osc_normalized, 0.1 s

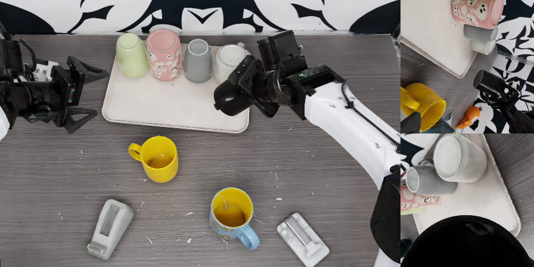R 468 -92 155, 52 31 -80, -42 -72 -55, 81. L 419 222 208, 44 -69 -58, 46 -38 80, 94. Camera 1 19 860, 45 -1 -89, -1 -100 0

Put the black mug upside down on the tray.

[-0.016, 0.049, 0.006, 0.024, 0.010, -0.007, -0.39, 0.003, -0.015, 0.015, -0.030, 0.015, 0.002, -1.00]
